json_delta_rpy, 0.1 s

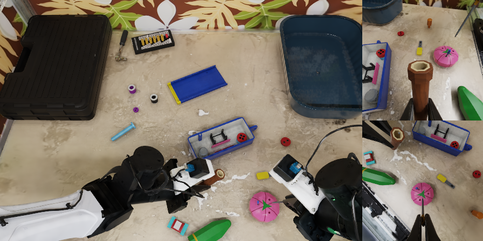R 136 -164 155, 35 34 -87, 73 -69 2, 5. L 191 1 81, 23 -83 -50, -96 -26 0, 18. Camera 18 24 703, 47 5 -88, 3 -100 -4

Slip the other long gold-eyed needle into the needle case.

{"right": {"position": {"x": 6.9, "y": 6.1, "z": 5.3}, "rotation": {"roll": 1.4, "pitch": 0.1, "yaw": 3.4}, "grip": 0.00}, "left": {"grip": 0.05}}
